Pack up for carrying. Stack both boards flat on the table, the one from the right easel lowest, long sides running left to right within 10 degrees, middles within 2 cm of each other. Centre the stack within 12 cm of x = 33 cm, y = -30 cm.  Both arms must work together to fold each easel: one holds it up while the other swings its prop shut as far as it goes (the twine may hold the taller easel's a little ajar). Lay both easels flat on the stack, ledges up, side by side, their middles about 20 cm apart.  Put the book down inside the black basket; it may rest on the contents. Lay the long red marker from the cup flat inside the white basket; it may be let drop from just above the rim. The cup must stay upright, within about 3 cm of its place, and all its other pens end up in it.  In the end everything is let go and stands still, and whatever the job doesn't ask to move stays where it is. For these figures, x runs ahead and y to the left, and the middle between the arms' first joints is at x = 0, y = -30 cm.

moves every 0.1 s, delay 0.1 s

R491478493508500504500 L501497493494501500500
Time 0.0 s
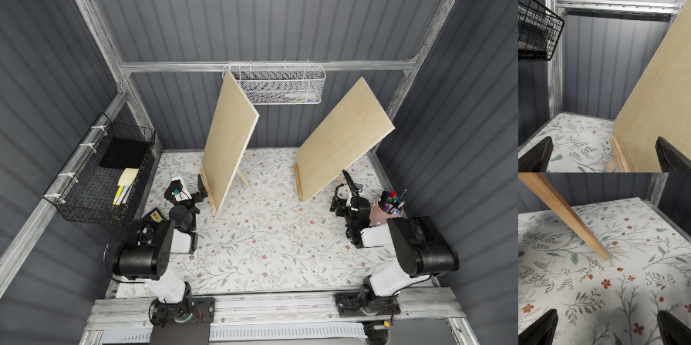C551 R593703381517544588598503480091 L431668382482483597598491516091

R482457486516499508500 L503494486488502501500
R474436480524498511472 L504491480483503501491
R473426481528499514472 L505497479478505502491
R476431482527499515468 L507514481471506502472
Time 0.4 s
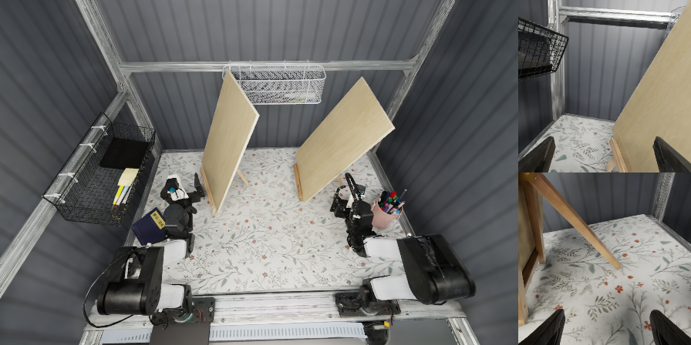C551 R587691376511530595598513485071 L431659376483486597598492516085

R479437483524500516482 L508521482467507502477
R480438486523500516491 L507519479465507502469
R479434489523499517500 L507516475465507502480
R482438495520500516500 L507515469463507502490
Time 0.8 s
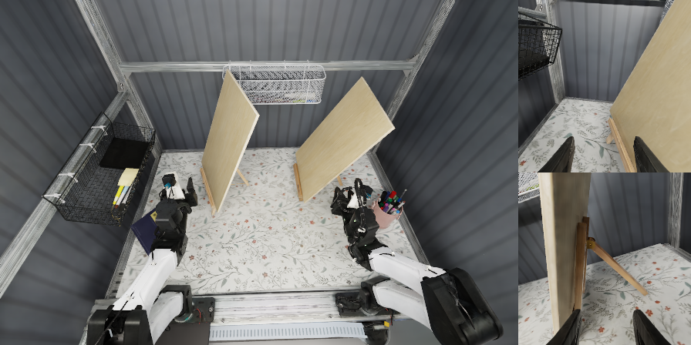C551 R578671371503507600595530495046 L433656370487507599599496513045

R485439501518501516500 L508516463461508501500
R493452503513503512500 L508515458459508501500
R499467502509503509500 L508514453458509500500
R502482500505503505500 L507516462467507500500
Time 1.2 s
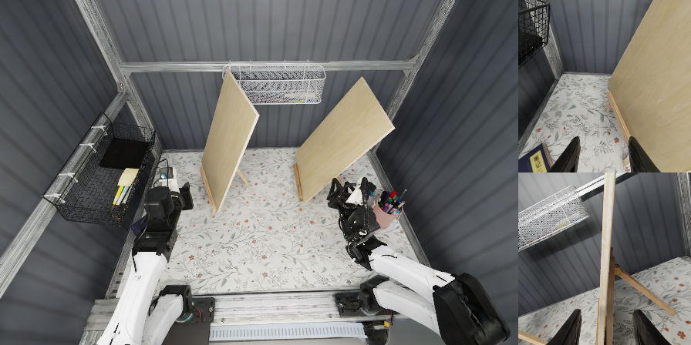C551 R573658370502494600591541501046 L434653362493536593600499508040

R501486500504502504500 L505521473477505500500
R500486500504501503500 L505524482485504500500
R500486500505501503500 L503515489491503500500
R500487500504500502500 L502506494496502500500
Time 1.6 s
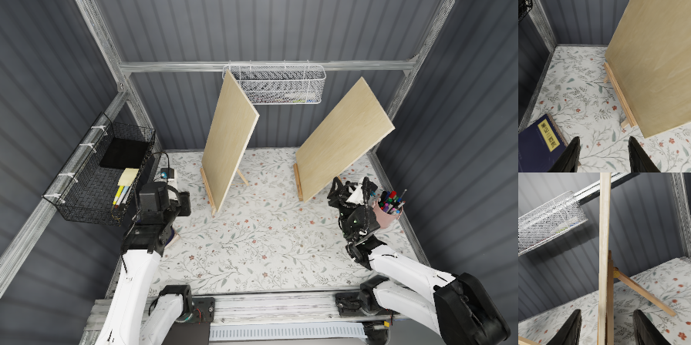C551 R573657370504493600590543499046 L435656355496555583600500505040

R499490500503500502500 L502502497
R499494500 L501499499
R500497500 L501498500
L500497500
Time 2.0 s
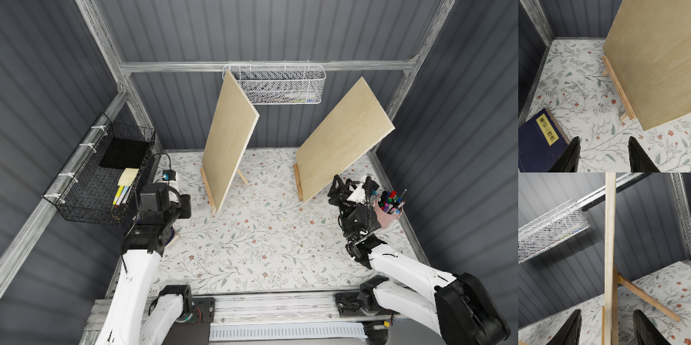C551 R573654371504490599589545500046 L436658353497558581600500503040

L500496501
L500496501
L500496501
L500496501
L500496501
L500497501
L500498501
